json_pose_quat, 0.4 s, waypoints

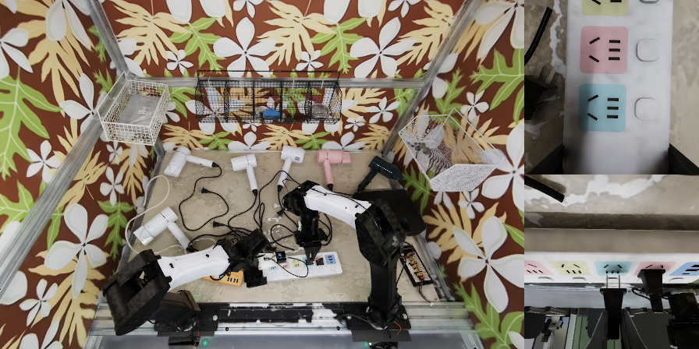R 167 -100 84, -58 -8 -81, 12 -99 1, 13. L 142 62 27, 5 -41 -91, -99 -12 0, 78. Camera -108 68 887, 62 -1 -78, -1 -100 0
{"right": {"position": [0.167, -0.100, 0.084], "rotation": [0.022, 0.949, 0.056, -0.309], "gripper": 0.013}, "left": {"position": [0.142, 0.062, 0.027], "rotation": [0.138, 0.733, -0.647, 0.159], "gripper": 0.078}}

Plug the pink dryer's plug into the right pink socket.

{"right": {"position": [0.161, -0.105, 0.089], "rotation": [0.034, 0.943, 0.052, -0.326], "gripper": 0.000}, "left": {"position": [0.141, 0.064, 0.025], "rotation": [0.136, 0.734, -0.647, 0.153], "gripper": 0.069}}
